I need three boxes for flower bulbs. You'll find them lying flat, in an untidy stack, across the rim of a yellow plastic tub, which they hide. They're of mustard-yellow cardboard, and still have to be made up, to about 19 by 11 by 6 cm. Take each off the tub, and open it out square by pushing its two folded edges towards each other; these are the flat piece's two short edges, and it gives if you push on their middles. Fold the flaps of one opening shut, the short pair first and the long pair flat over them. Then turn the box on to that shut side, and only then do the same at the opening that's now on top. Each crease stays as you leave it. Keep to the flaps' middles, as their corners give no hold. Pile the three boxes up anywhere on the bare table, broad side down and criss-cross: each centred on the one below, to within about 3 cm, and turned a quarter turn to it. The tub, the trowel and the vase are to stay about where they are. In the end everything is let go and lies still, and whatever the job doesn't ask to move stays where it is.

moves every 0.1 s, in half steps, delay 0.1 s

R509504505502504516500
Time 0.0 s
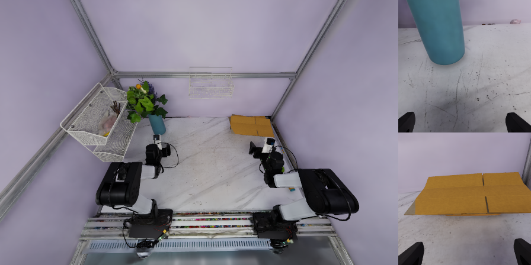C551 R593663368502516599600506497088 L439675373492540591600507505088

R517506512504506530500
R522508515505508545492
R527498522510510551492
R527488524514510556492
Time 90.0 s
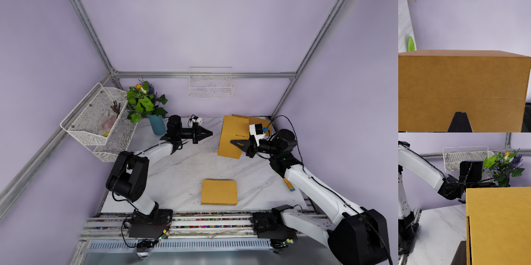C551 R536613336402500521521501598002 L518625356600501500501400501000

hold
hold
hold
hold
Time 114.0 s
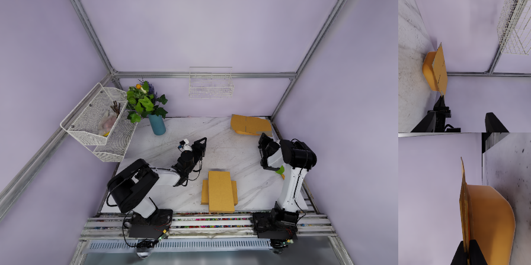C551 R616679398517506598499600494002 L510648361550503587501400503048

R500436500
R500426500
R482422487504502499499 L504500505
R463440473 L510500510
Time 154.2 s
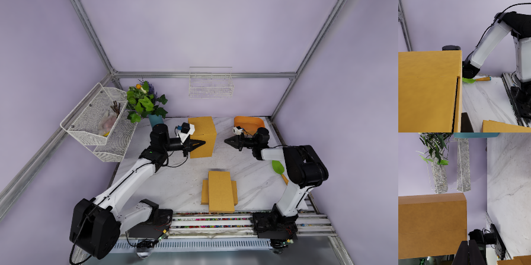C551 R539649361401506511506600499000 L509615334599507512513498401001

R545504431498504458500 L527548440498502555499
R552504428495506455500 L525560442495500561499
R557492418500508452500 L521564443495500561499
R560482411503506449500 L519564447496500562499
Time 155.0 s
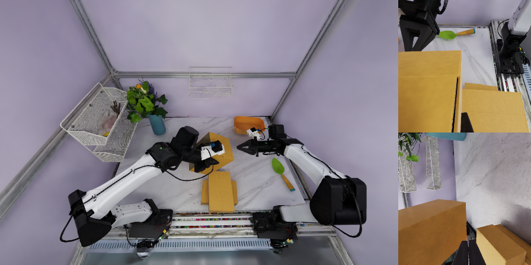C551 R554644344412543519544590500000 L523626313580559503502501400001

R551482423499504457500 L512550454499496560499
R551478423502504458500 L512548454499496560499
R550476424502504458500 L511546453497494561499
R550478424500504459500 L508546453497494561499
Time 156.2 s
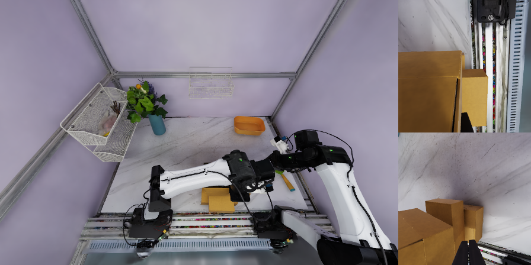C551 R575637320451581531585553497000 L542643288518598498493499400001

R512496470495498491500 L451554496497494535499
R507494477498498494500 L460544501499494524499
R504492479 L470534501501494517529
R501490482 L480516503502494509529
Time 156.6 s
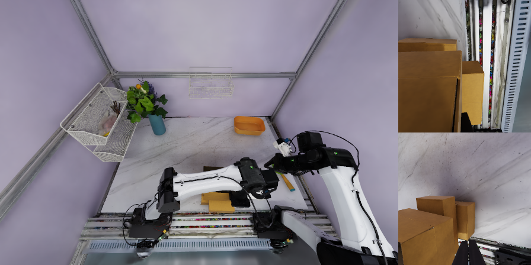C551 R578637317456585530588548496000 L539652285502600496493496400010

R500490484 L484504502502496506520
R500490490 L483500501499496506500
R499496493 L482498499499496506500
L480498501501496507500
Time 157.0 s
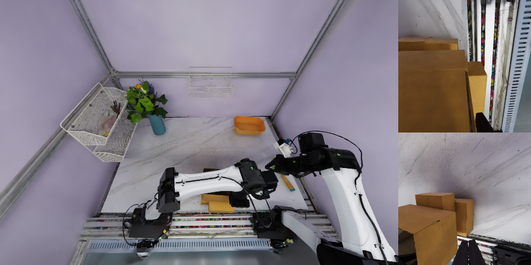C551 R578636315456585529588547497000 L539653286502600497494497400030

L483468501501496494500
L488436502503498482500
L490410500505498471500
L496396501506500462500
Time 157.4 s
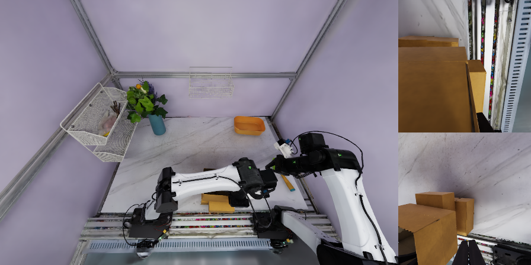C551 R578636315456585529588547497000 L538649286506600498495498400030

L501394502506500459500
L506410501506500462500
R492500496497500500500 L496442508498484471500
R485498491496498501500 L483470514492468481500
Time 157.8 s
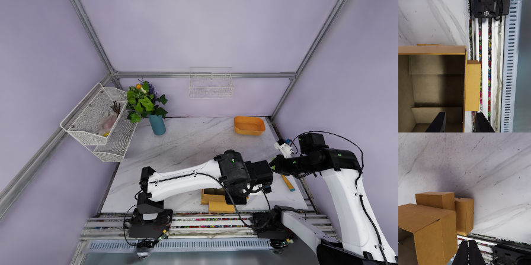C551 R578636315456585529588547497000 L536634286523597500496501400030

R482498487493498501500 L470490517484456487495
R478496482492498499500 L467498519481450489495
R477496480492500499500 L468496518478448489494
R477494480490500500500 L471494515477448488500
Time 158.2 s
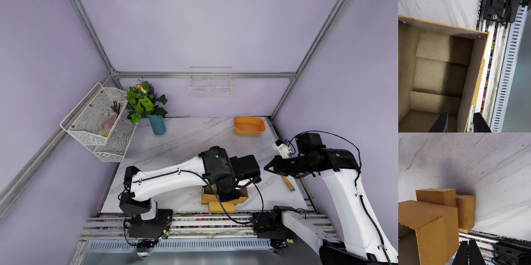C551 R575636313456586526589546498000 L529633289527596501516497401025

R479496481490502500500 L471494515476448486495
R479496481490502500500 L470494514476448486500
R478498479489500499500 L470494514477446488495
R478496479489500499500 L472494512477446488500
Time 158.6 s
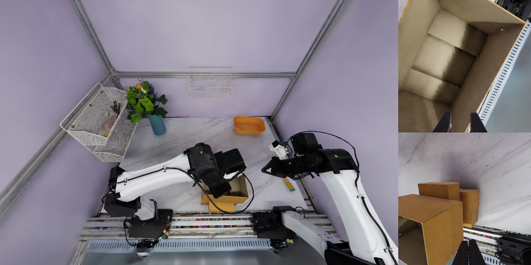C551 R572635311456587522589546498000 L522633292530595500542487410019

R479496481489502499500 L472496512477448488500
R482496481489502499500 L468498515477448488500
R481498479489502499500 L468496515477448488494
R479498481489502499500 L468496515477448488494
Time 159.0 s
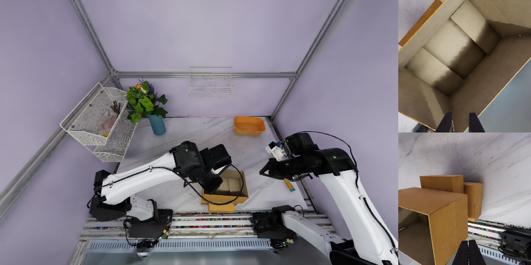C551 R568635308456588518589545499000 L515634295534594500564477426015

R479498481489502499500 L470496514476448489495
R481498482489502499500 L470498514476448489500
R481498482489502499500 L468498515476448489500
R481498482489502499500 L468500515477448490500
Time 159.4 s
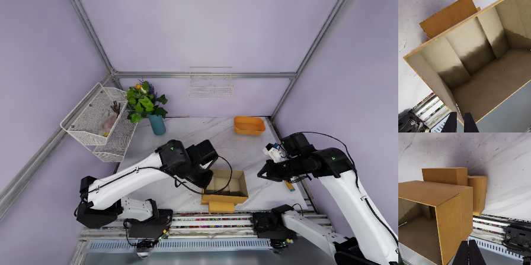C551 R565634305455588514589545499000 L507634298537593501580468449008

R487500487490502497500 L482498509483464491500
R487500490492502496500 L485498507484468493500
R488500489493502498500 L486500508484470493500
R486500488493502498500 L483500508484470493500
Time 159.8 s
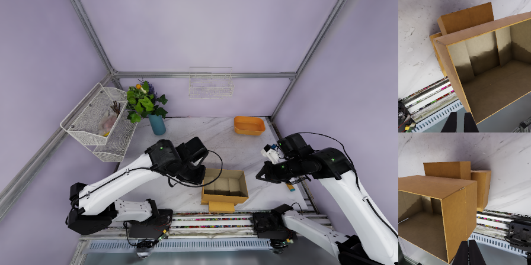C551 R562633302455589511589545499000 L502634300540592502588462472008

R492500493493502498500 L491500505489480493500
R493500495493502498500 L494498502491484495492
R493500495493502498500 L493500503491484495492
R491500492493502498500 L491500507491482495500
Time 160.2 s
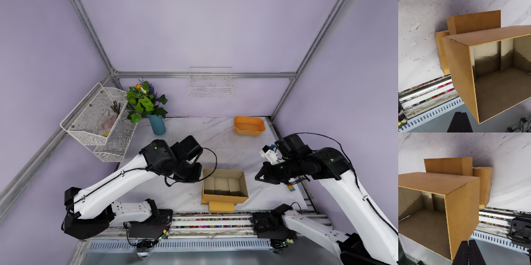C551 R561633301456589510589545498000 L499634301541591502590460483000

R490500490 L488500504491482495500
R491500492 L490500503491482495500
R493500495 L493500503491486495500
R496500498 L498502501492492496500
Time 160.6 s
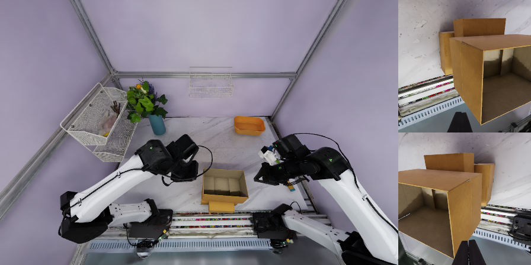C551 R560633300456589508589545497000 L497634302542591504591458493000

L503500500495496497500
L505502496
L503502498
L503500498
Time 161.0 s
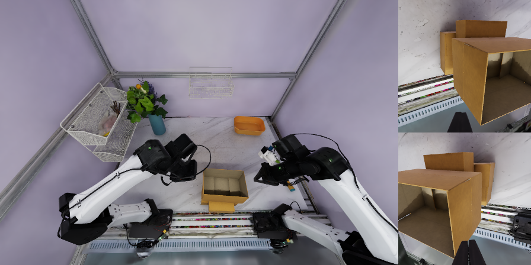C551 R560633300456589508590544496000 L496634302543590504590458497000

L506500498
L504500499
L504500502
hold
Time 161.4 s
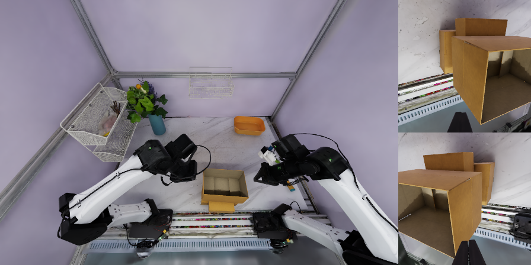C551 R560633300456590508590544496000 L496634302543590502590457497000

hold
hold
hold
hold
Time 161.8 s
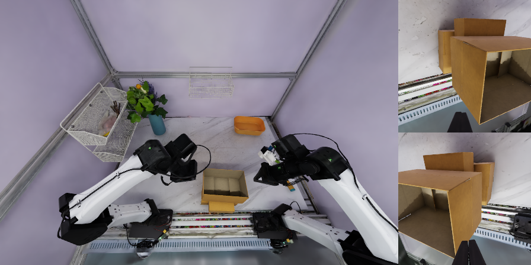C551 R560633300456590508590544496000 L497634302544590502590456497000

hold
R502528493 L506530498
R503558485 L511558494498502501500
R505584481 L515576490
R474560490 L546548494
R441532506505500503500 L577518497505500493500
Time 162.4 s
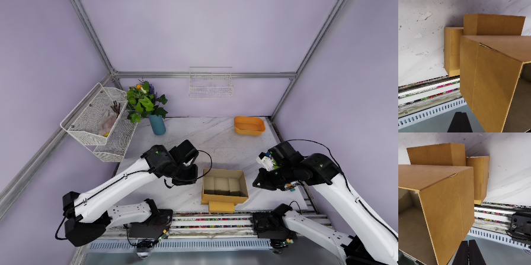C551 R560642297458591505591542495000 L497644301541591499591459498000

R443510515507502505500 L568498505507498492500
R442522523504510502500 L567504510506496495500
R441532522503512500500 L567506510506494495500
R440542517502508499500 L569514509507496497500
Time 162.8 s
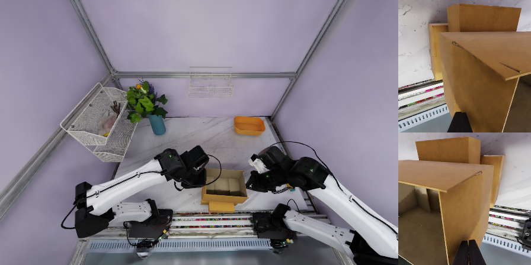C551 R551644296456590505590544500000 L506648299542591498591458497000

R448546518500510500500 L565522507506496495500
R468544521501512502500 L544520511506496495500
R480540516504510502500 L527524509506496495500
R496486514505508503500 L508482507504496499500
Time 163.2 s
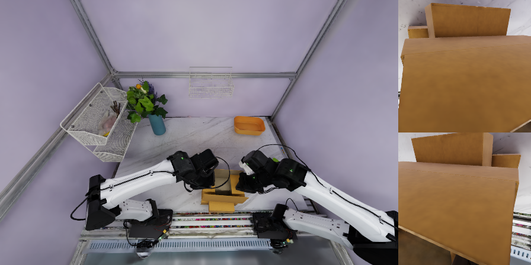C551 R544652297458591504591542497000 L515652300544590499590456497000

R506438511505504503500 L495438504
R513398507 L488394504
R522386503 L481378502
R508436471497500500500 L495424519501500502500
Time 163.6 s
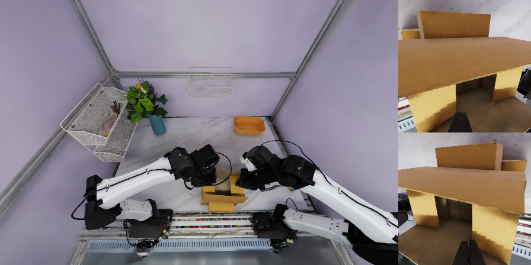C551 R542639299454588509588547498000 L516641301548588501588452497000

R486482444493500501500 L513474538497500502500
R477514436491500502500 L521510545495502504500
R468514441493506508500 L539510548498506497500
R457510450498512514500 L552492553500508484500
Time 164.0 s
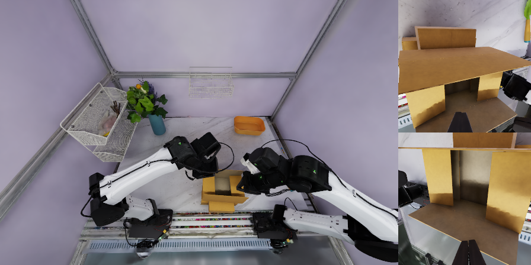C551 R539634289452587504588548501000 L518637308546589500589454501000

R455504459500512516500 L557480552504506479500
R447502463502514519500 L562478558505506478500
R442500462503516520500 L567480559504508476500
R446500464502514519500 L562480555504508479500
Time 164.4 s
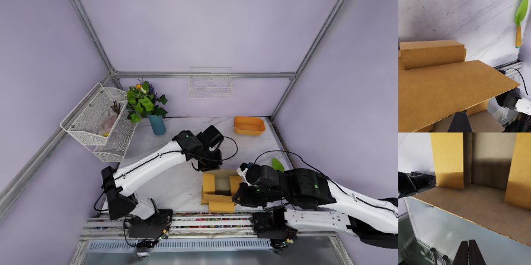C551 R532635278446584503584554502000 L526636317553585500585447501000

R463528489501516514500 L545512533505506483500
R478558515503518510500 L527542512504506489500
R489570522502514506500 L514554499504506492500
R492542547503508507500 L508536468505506493500
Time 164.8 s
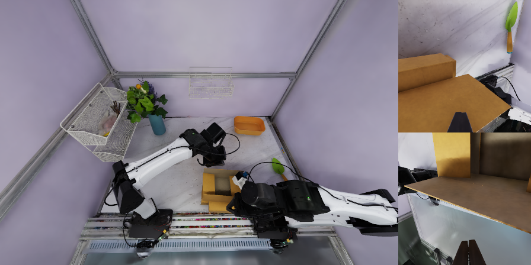C551 R529643275445584504584555498000 L530645321555583498583445502000

R489514576504506512500 L511500443508506488500
R490500564504502512500 L510480451508504488500
R493514552503492507500 L509486447508500491500
R495526548504488505500 L506504449508496494500
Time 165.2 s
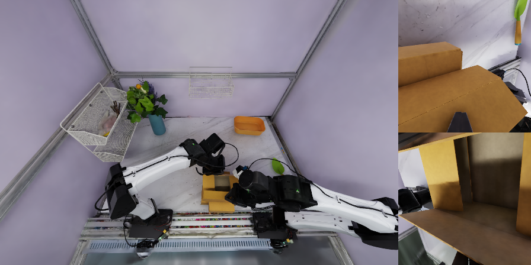C551 R529644285443581509581558492000 L530646313558582496582442498000

R498542555502490503500 L499526447506496498500
R497548551504490502500 L500532449
R494546531502488503500 L503526472505496496500
R492540519504490505500 L504524489506494495500
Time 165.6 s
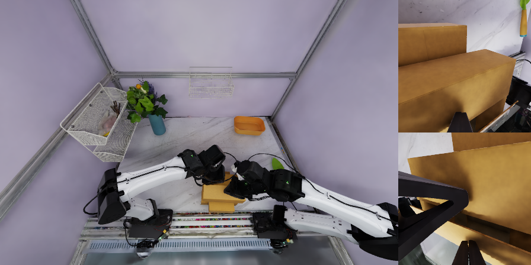C551 R530651294443582508582557493000 L529652304558581498581442498000

R495530509504492505500 L503522495
R496524508504494505500 L501524494
R493480498504496502500 L505480503
R490438488 L508436514
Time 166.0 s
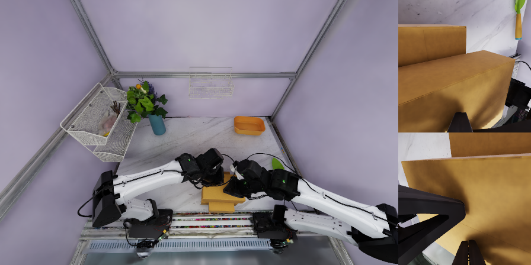C551 R530652294441581507581559495000 L529652304561579500579439498000

R491438489 L507436512
R498458494 L505452506
R510502500 L492494499501502507500
R513514500498502494500 L488508497499502508500
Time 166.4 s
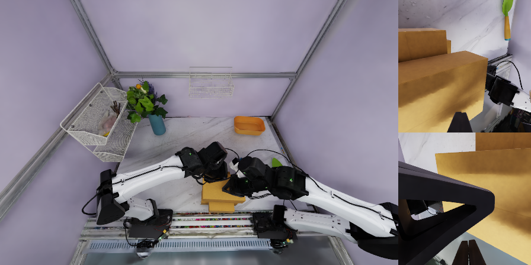C551 R527643293439579507579561498000 L531644306562579500579438498000

R507510502 L494502499
R505508503
R504508502
R503506500 L502496503
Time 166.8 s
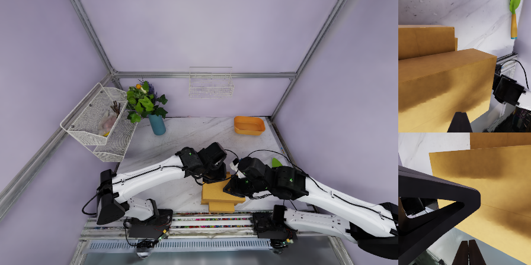C551 R528644292441580507580560497000 L530645305559581499581441498000

R503506500 L504494505
L502494503
L502496503
hold
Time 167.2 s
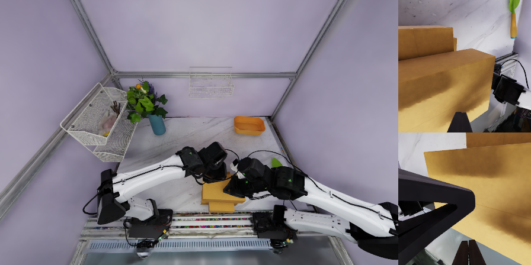C551 R529645292441581507581559496000 L530644305559581499581441497000

R498496501
R498496501
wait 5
R527492509500502500520 L472494510500500500520
R555486517500502500520 L444488519500500500520
R580482520500500500515 L420482525500500500514
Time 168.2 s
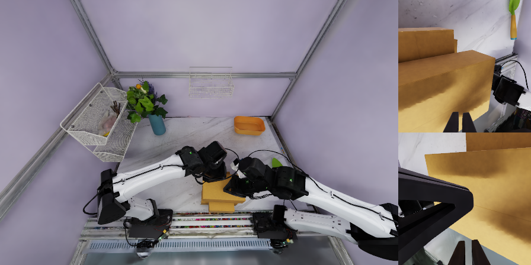C551 R530644294441580509580559496013 L529644307559581500581441498012

R562488501496494498500 L434482507
R561492493493488498521 L431490497497508500521
R563490493493486498520 L427498495494510502521
R574482500494490499511 L416500503494508502511
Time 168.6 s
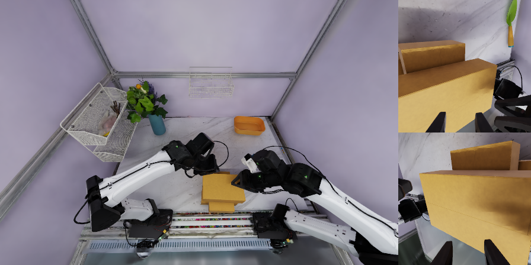C551 R544642300442581512581559493040 L517640314560580504580440499039

R555478489496486501500 L432498495494508502500
R543480481494482502521 L443498487496512501520
R536486481493482503520 L453500483493512501520
R534486485493486503510 L454498488494510499511
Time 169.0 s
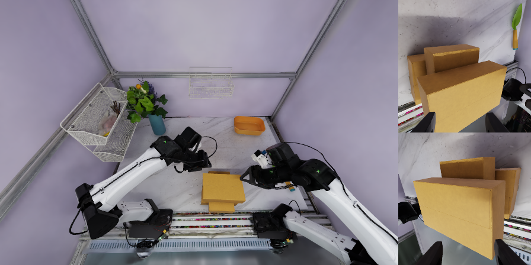C551 R553640302443581513581558494055 L508639317559581503581441500054

R527486483494486505500 L462494487496510498500
R518486481494486505500 L470490485498510497500
R513488484494488505500 L478488485499508496500
R509488485492490506500 L480486485499508496500
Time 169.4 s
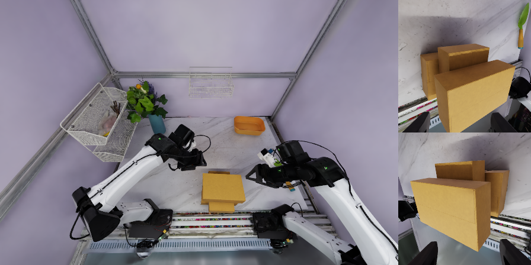C551 R559638302443581513581558496060 L502639318557582501582443500059

R508488488492492506500 L482484487501506494500
R507488489492492506500 L483484488499506493500
R507488489492492506500 L484484490499506493500
R501488489492492506500 L490484488498506494500
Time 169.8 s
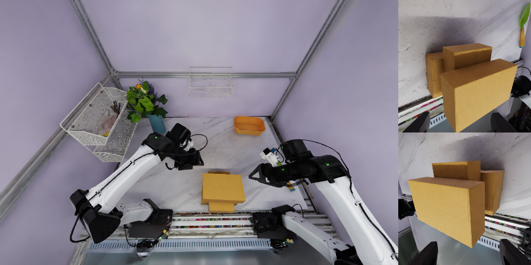C551 R562638303443581512582558496060 L499639318557582501582443500059

R496488485493494508500 L496486485499506496500
R492490486493494508500 L500488484499506496500
R490490488493496508500 L500492484499504496500
R491490489493498508500 L502492486498504494500
